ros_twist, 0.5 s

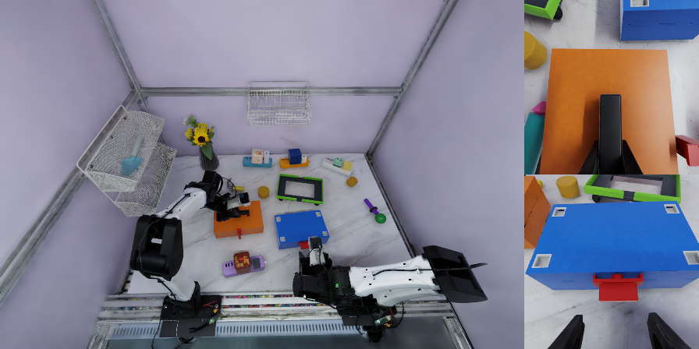R 151 -115 81, 83 10 -55, 12 -99 -1, 57. L 314 154 98, 10 -57 -82, -99 -11 -5, 16. Camera -128 63 874, 64 -1 -77, -2 -100 0

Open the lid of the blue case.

right_twist: {linear: {x: 0.001, y: 0.002, z: 0.001}, angular: {x: 0.02, y: 0.00, z: 0.00}}
right_gripper: {position: 0.058}
left_twist: {linear: {x: -0.001, y: 0.000, z: 0.000}, angular: {x: 0.00, y: 0.00, z: 0.00}}
left_gripper: {position: 0.000}
